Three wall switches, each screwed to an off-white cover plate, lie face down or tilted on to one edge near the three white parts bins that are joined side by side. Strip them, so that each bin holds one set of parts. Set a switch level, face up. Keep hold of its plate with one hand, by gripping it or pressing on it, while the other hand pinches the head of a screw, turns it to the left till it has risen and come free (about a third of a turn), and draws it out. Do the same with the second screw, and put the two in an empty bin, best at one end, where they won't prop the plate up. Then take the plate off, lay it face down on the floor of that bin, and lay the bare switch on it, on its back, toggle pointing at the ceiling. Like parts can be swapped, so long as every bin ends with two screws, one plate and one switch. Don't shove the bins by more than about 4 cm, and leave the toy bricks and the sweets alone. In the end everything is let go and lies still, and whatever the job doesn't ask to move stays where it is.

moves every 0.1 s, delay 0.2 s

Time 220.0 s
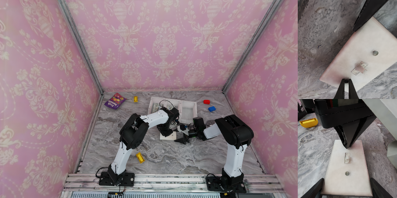C549 R537721351407537505506501600070 L521720353500600499550499414005

R500498501 L500502501500457500496
R500498501 L500502501499439500496
R500498500 L500502501500430500496
R500498500 L500502501500425500496
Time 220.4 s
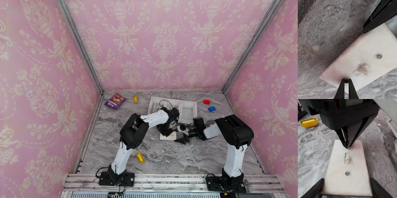C549 R537721351408538505506501600070 L521720353500600499566499425005

R500498500 L499502501500423500496
L499502501500422500496
L499502502500422500496
L499502502500421500496
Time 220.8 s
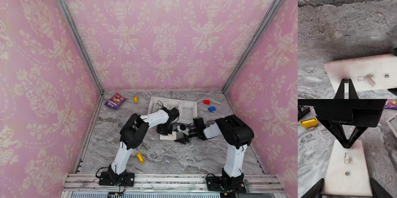C549 R537721351408538505506501600070 L521720354500600498599500483005

L498502501500421500496
L498503501500420501496
L498504501500420501496
L498502501500441501496
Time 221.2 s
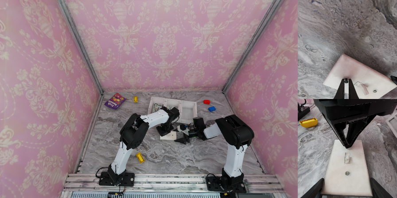C549 R537721352408538505506501600070 L521719354500600499585500552005

L497499501500462501496
L497496501500479501496
L497493501500488501496
L498490501501493501496
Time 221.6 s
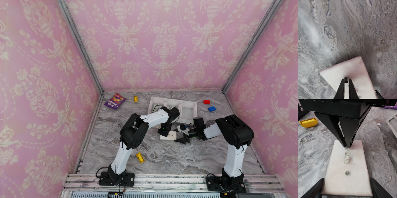C549 R537721352408538505506501600070 L521719354500600499546501589005

L498489501501495501496
L498489501501496501496
L498490501501497501496
L498490501501497501496
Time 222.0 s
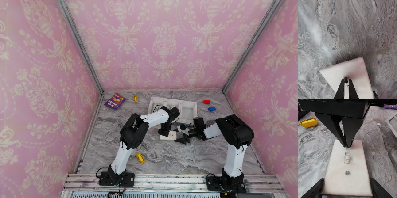C549 R537721352408538505506501600070 L521719354500600499542501591005

L498489501
L497490501
L498491501
L498492501
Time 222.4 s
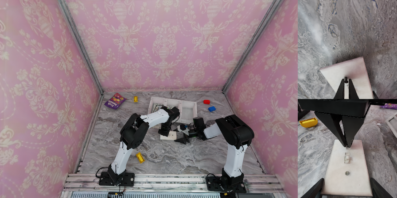C549 R537721352408538505506501600070 L521718354500600499541501591005

L498493501
L498494501
L498495501
L498495501
